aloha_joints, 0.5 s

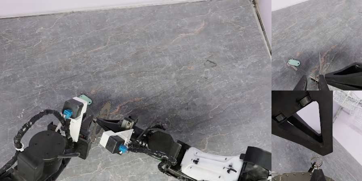R joints 57 104 33 68 -3 -25, 246 88 161, 50 86 -2, 78 -44 43, 2. L joints -41 53 41 -23 -11 -6, 251 122 198, 71 -39 -58, -49 -87 -2, 15. Camera 127 3 741, 33 -3 -94, -11 -99 0
[-0.720, 0.925, 0.710, -0.407, -0.189, -0.112, 0.16, 0.996, 1.810, 0.582, 1.192, -0.049, -0.441, 0.02]

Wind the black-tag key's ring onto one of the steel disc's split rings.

[-0.684, 1.223, 1.105, -0.911, -0.094, -0.140, 0.17, 0.991, 1.811, 0.583, 1.201, -0.050, -0.782, 0.00]
